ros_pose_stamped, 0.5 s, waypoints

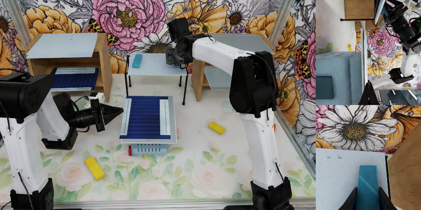R 563 -97 211, 80 1 -61, 4 -100 3, 29. L 318 120 141, 29 -96 1, -2 0 100, 0. Camera -246 11 664, 75 -3 -66, -3 -100 2
right_pose: {position: {x: 0.5632, y: -0.0966, z: 0.2109}, orientation: {x: 0.896, y: 0.026, z: 0.444, w: 0.006}}
right_gripper: {position: 0.0290}
left_pose: {position: {x: 0.3181, y: 0.1198, z: 0.1408}, orientation: {x: 0.698, y: 0.099, z: 0.111, w: 0.701}}
left_gripper: {position: 0.0000}

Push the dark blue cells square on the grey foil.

right_pose: {position: {x: 0.5734, y: -0.0869, z: 0.2009}, orientation: {x: 0.887, y: 0.015, z: 0.462, w: -0.006}}
right_gripper: {position: 0.0149}
left_pose: {position: {x: 0.3199, y: 0.1118, z: 0.1388}, orientation: {x: 0.697, y: 0.109, z: 0.109, w: 0.701}}
